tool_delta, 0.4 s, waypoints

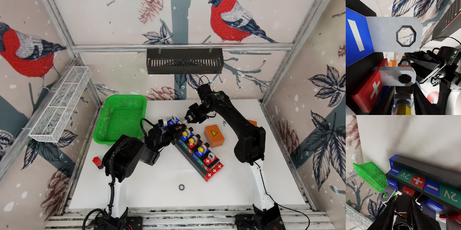R 82 745 588, -56 82 13, 56 49 -67, 26. L 53 749 534, 79 2 62, 1 -100 2, 32. Camera 887, 0 77 64, 100 0 0

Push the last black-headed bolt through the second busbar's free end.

R492498503501497500474 L500500500500500501490
